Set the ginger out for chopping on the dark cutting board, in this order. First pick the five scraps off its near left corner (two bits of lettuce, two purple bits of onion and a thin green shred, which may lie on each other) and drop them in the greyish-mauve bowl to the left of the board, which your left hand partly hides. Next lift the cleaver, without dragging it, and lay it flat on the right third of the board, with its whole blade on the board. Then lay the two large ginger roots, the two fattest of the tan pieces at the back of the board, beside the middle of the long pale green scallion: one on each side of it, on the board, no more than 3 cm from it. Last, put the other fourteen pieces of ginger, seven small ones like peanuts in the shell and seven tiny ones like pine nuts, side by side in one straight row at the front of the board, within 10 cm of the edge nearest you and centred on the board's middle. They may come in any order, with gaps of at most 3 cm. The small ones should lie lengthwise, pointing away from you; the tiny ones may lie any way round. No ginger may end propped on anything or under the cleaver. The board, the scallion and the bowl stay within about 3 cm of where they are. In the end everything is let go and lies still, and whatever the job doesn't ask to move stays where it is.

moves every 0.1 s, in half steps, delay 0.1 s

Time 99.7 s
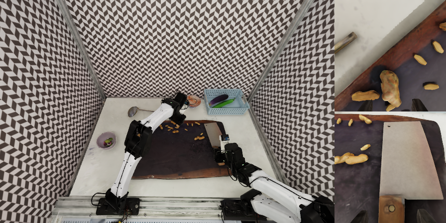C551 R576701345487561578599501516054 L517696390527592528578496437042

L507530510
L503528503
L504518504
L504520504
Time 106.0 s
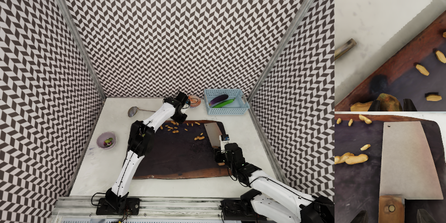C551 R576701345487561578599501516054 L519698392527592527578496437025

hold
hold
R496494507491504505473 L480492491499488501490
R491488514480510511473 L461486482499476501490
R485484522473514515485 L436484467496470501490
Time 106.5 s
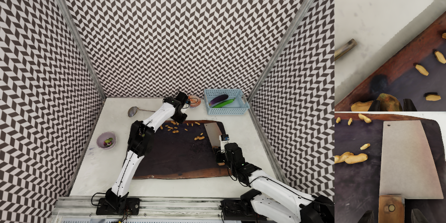C551 R575701345487563577599502515035 L519697391527592528579496439025

R482482528470516515500 L418488462497466503490
R485494519467516515500 L412496465497466503490
R485504514466518513500 L406508470497464503490
R487504512464518514500 L403516473497462503490
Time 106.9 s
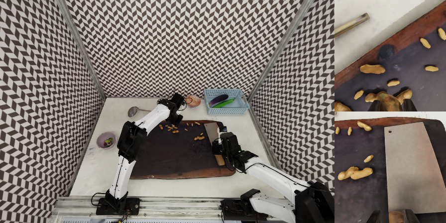C551 R572697351488570570599509508028 L510691383523592530586495450025

R487504512466518513500 L405522471496464504490
R487504515466520513500 L405526469498464504490
R487506512464520512500 L406528467498464504490
R487506512466520510500 L405530466498464504490
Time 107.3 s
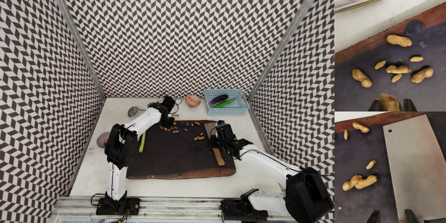C551 R569696355489579560599515498028 L497691377518593533593495464025

R488508511464522509500 L406532467500464503490
R490508510464522509500 L406538467500466503490
R490510510463522507500 L406542464500466503490
R488514511460526507500 L409548467500464503490
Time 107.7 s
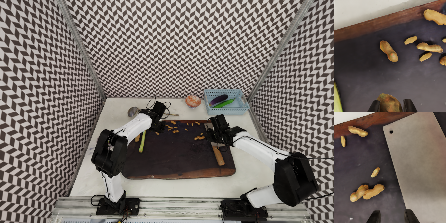C551 R565696359491586550597518486028 L484693371513592536598495480025

R485516514457528507500 L413552469500462503490
R491516503464524506500 L436544478500470503490
R493518501460526504500 L459548489498480504490
R492520500458528501500 L476552498498488504490
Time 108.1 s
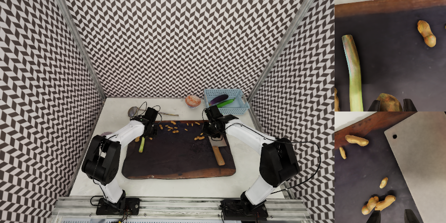C551 R562696364493592537594519473028 L474697366508592539600494494025

R491516503463522502500 L482550498497492506490
R496520496465522500500 L480554494494494505490
R500520486465520500500 L482554492493494507490
R499518493466520499500 L481558488491496508490
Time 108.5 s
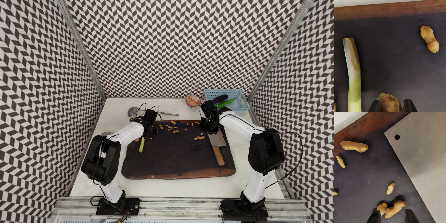C551 R559698368494596526591516461028 L474699367508590542600493496025

R497518491470518498500 L479560487488496508490
R502514482476514498500 L478558485488496508490
R505514479476514498500 L478554485487496509490
R503514483475514496500 L479550484487496509490
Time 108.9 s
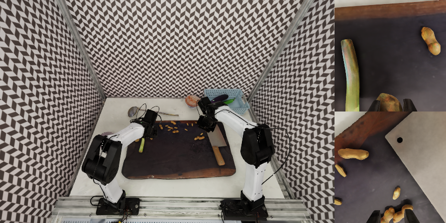C551 R557699371495598518588513454028 L474700368508590543600492497025

R500516492473516498500 L479548484487496509490
R502520490472516496500 L479548484487496509490
R505516482475514496500 L479548484487496509490
R509512475479510498500 L479542484488496508490
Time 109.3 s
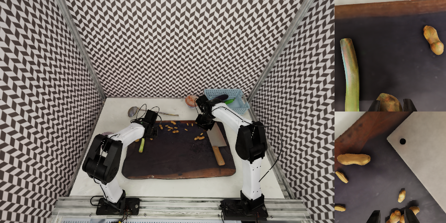C551 R555700373496599512585509448028 L474702367507591542600494497024

R511508473483506497500 L483526488493496504490
R511506476486504497500 L490508495
R509506480487504498500
R508506482489504497500
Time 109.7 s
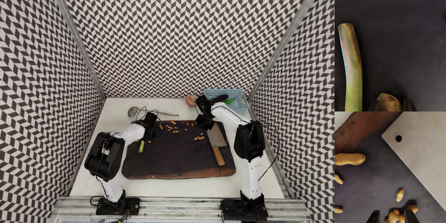C551 R555700372497600508584507446028 L471706366504592538600496499024

R508506485490502498500
R503506489493502498500
R502504493
hold
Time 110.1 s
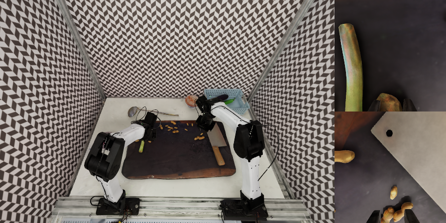C551 R556701370498600504583504445028 L471706366504592538600496499024

hold
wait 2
R500504503 L501498501500500500514
R501508504 L501498501500502500509
R501512504 L501498501500500500508
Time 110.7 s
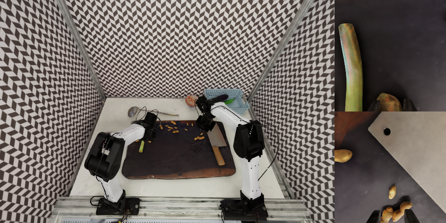C551 R556701369498600503583504444028 L471706366504592538600496499030

R501516504500502500500
R503520506
R503522503500504500500
R503524503
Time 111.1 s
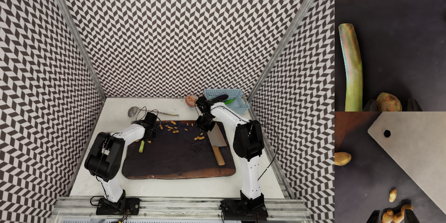C551 R556702370498600503583503444028 L471706366504592538600496499034

R503524500
R501526499
R501526499
R501526499
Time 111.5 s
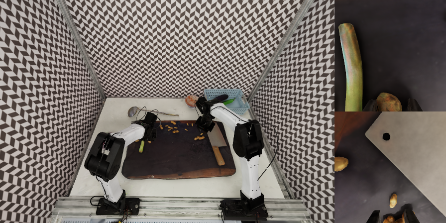C551 R556704370498600503582504443028 L471706366504592538600496499034

R500526500
R501526499
R501526499
R501526499
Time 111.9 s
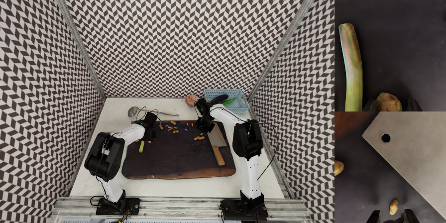C551 R556706370498600503582504443028 L471706366504592538600496499034

R501526499
R501526499
R501526499
R501526499
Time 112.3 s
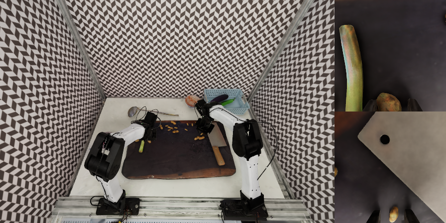C551 R556709370498600503582504443028 L471706366504592538600496499034

R501526499
R500500500
R500500500
hold
hold
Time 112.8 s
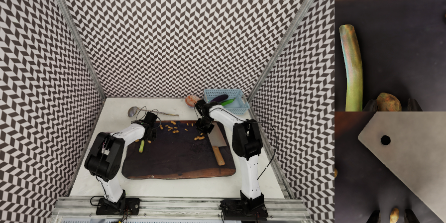C551 R556709370498600504582504443028 L471706366504592538600496499034

hold
hold
R501502499500500500473
R500502500501500501473
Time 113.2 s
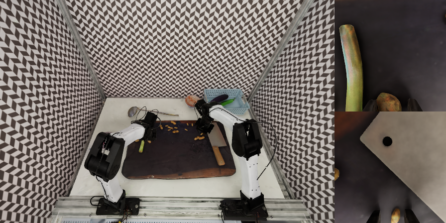C551 R556709371498600504582504443019 L471706366504592538600496499034

R500502500500500500490
R500502500500500500492
R500502500500500500492
R500502500500500500492
R500492500
R501484499
R501462499 L500490500
R500442500 L500482500
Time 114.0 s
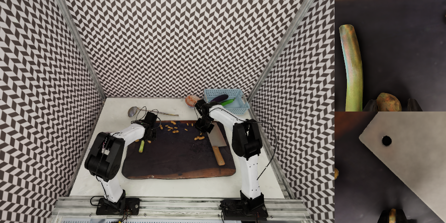C551 R556709370498600503582503443009 L471706366504592538600496499034

R488436484503490500492 L500458500
R477442461503480500492 L499438499
R465452434500474500492 L499444496
R450450421503470500492 L496458493
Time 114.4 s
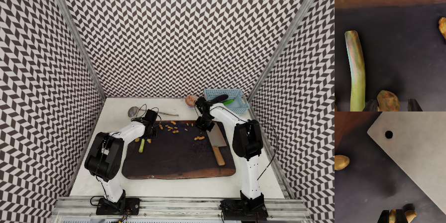C551 R556704370498600503582503443009 L472703367504593537600496499034

R445450420504470502492 L495476489
R446456422504470502492 L496486490
R450462426504472502492 L497486494
R453468426504474502492 L500484497
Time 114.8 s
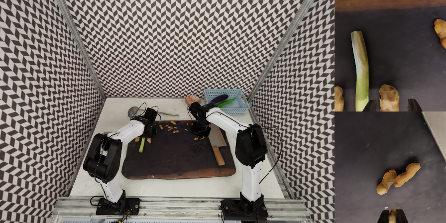C551 R547699356498600501590502457009 L471700366503593537600497499034

R450474426506474503492 L499486499
R450476426506474503492 L499490499
R448478430507474504492
R447482432507474504492 L506496503496494498500
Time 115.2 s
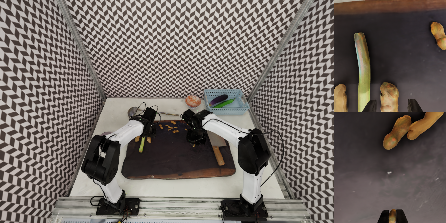C551 R540698344499600500595501470009 L471697366504592538600496499034

R447488432507476504492 L511492509490488495500
R448490433507478504492 L518486516487482495500
R448494433508478506492 L525492526483478494500
R447498435508478506492 L529506522476476495500
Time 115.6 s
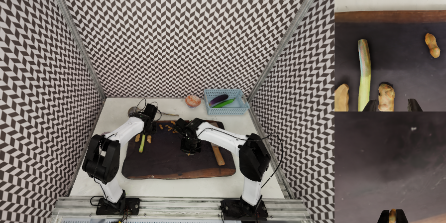C551 R532699332499600499599501484009 L473693369504592539600494506034

R447500435508478506492 L535514517473476495500
R447506437508476506492 L546518520470472495500
R452510443507476507492 L549522520468470495500
R466506464507484507492 L539526513472476496500
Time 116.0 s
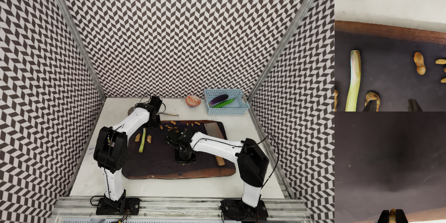C551 R525703320499600499600501498009 L478690377502595532598491519034

R479506487505492506492 L531536504470476498500
R489508500505496506492 L527540497472478499500
R494512503506498503492 L531540504473478498500
R497516500 L530540500476482498500
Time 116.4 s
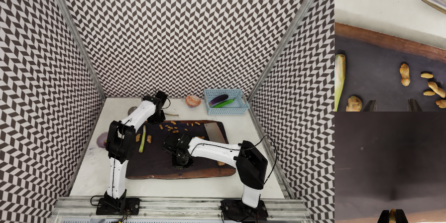C551 R522705317497600500600503503009 L484691382501597525594491532034

R496514501 L523540492477484499500
R496512501 L519538491479486501500
R497512500 L517538492479488501500
R497512500 L517540492479490501500
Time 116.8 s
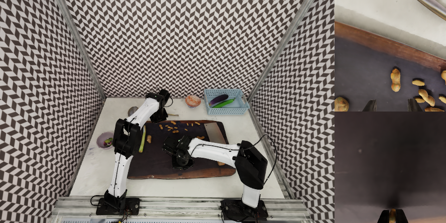C551 R522707318496600501600504503009 L487692385500598520591491540034

R500512500 L516542491480490502500
R500514500 L516542488480490502500
R500510500 L513538485483494502500
R500506500 L510534485484496501500
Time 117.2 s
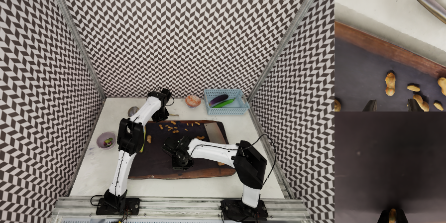C551 R522708318496600501600504503009 L488694387499599517589493546034

L508532482487500501500
L508530485489500500500
L507532488489502500500
L507532488490502501500
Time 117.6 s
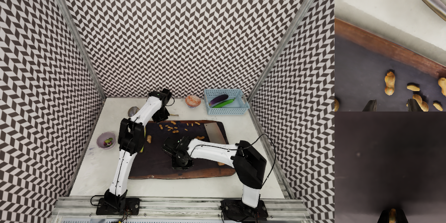C551 R521709318496600501600504503009 L489694386499599515588493547034

L506530486490502501500
L503524489491502503500
L502512490
L497506494
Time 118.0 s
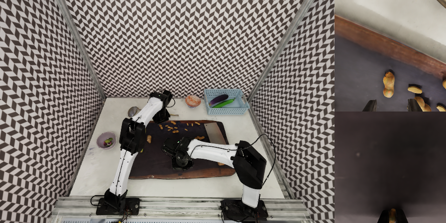C551 R521709318496600502600504503009 L490698385499599512588495547034

hold
hold
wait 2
R499500499500500500514 L497506500
R499500499500500500509 L496514498499504499500
